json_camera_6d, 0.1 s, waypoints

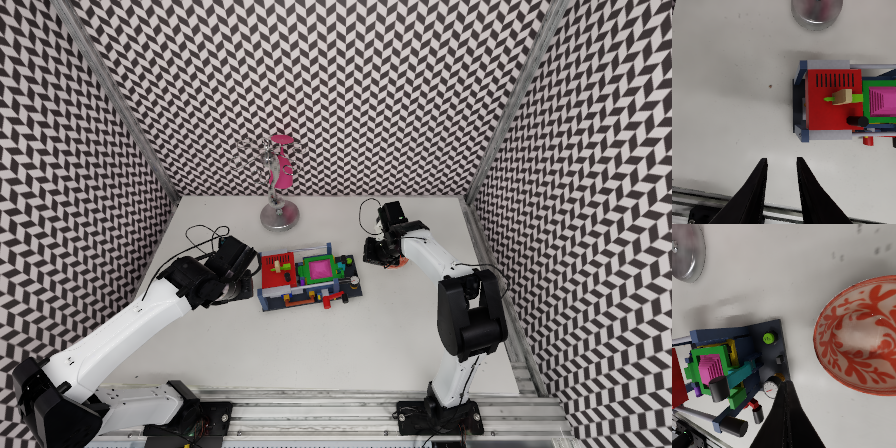R 101 105 922, -34 34 88, 94 23 27, 0. L -248 158 775, -7 20 98, 98 -14 10, 30. Camera 880, -1 -63 -77
{"right": {"position": [0.101, 0.105, 0.922], "rotation": [0.107, -0.911, 0.398, 0.935, 0.228, 0.270], "gripper": 0.000}, "left": {"position": [-0.248, 0.158, 0.775], "rotation": [-0.159, -0.969, 0.190, 0.984, -0.141, 0.105], "gripper": 0.030}}

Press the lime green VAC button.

{"right": {"position": [0.068, 0.101, 0.950], "rotation": [0.098, -0.777, 0.622, 0.871, 0.370, 0.324], "gripper": 0.000}, "left": {"position": [-0.248, 0.158, 0.775], "rotation": [-0.160, -0.969, 0.191, 0.985, -0.142, 0.102], "gripper": 0.029}}
